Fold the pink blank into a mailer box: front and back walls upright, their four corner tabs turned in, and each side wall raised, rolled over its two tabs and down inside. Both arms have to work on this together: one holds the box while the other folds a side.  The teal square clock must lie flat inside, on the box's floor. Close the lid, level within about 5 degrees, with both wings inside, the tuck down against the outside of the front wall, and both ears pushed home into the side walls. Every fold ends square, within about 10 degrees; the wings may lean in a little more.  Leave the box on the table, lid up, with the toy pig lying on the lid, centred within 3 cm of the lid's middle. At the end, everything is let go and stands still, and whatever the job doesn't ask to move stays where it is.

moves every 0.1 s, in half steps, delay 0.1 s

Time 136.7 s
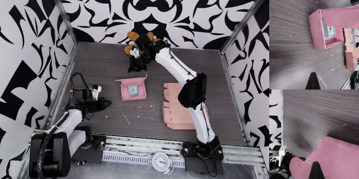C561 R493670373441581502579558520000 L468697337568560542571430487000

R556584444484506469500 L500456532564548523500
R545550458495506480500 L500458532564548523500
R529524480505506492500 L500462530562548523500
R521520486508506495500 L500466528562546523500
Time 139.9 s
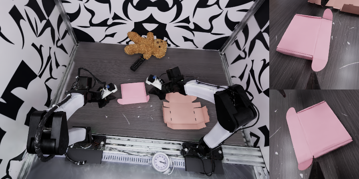C561 R524690350426566512526512596000 L475690343574562527533502406000

R527516488508488503500 L508518495492494499500
R527516488508486503500 L510518493492494499500
R527518490508486503500 L512520493492494499500
R525518490504488502500 L510520493492496501500
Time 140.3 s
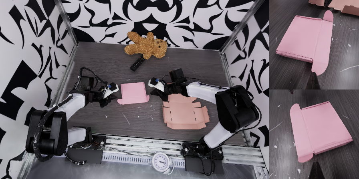C561 R527691349423563511516503599000 L478690344574562528533502406000

R521518490500494500500 L504518494492494501500
R517518491 L500518494492494501500
R515520491492500499500 L497518492492496501500
R515518491490502499500 L497518490492496501500
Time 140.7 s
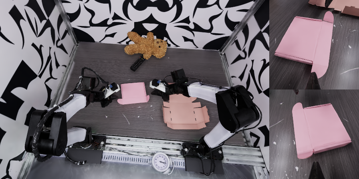C561 R528691349421561510511498599000 L479690344573562528534502406000

R515518491488504499500 L497518490492496501500
R513520491488504497500 L499516490492498501500
R509516491490502497500 L500510494
R505514492492502497500 L500504498
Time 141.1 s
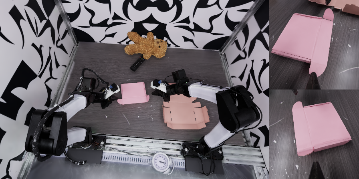C561 R529692349421561510512499599000 L478692343573563527535500406000

R504512494492502499500
R504510496494502498500
R502508498
R502508498
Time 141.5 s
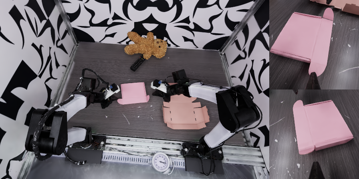C561 R529692348422562509512500599000 L478692343573563527535499406000

R500506498
R500506500
hold
hold
